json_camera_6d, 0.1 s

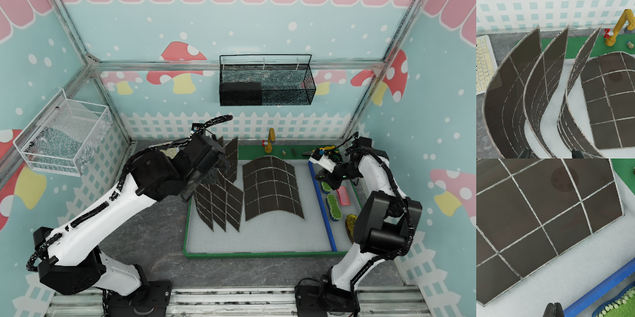R 307 75 871, -50 26 83, 55 -64 53, 0. L -99 15 651, 8 -17 98, 99 9 -6, 26. Camera 878, 2 -64 -77
{"right": {"position": [0.307, 0.075, 0.871], "rotation": [-0.669, -0.722, -0.177, 0.553, -0.643, 0.530], "gripper": 0.000}, "left": {"position": [-0.099, 0.015, 0.651], "rotation": [0.079, -0.981, -0.177, 0.994, 0.091, -0.062], "gripper": 0.026}}

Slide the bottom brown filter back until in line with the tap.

{"right": {"position": [0.307, 0.075, 0.873], "rotation": [-0.667, -0.723, -0.176, 0.552, -0.640, 0.534], "gripper": 0.000}, "left": {"position": [-0.099, 0.015, 0.651], "rotation": [0.079, -0.981, -0.177, 0.994, 0.091, -0.061], "gripper": 0.026}}
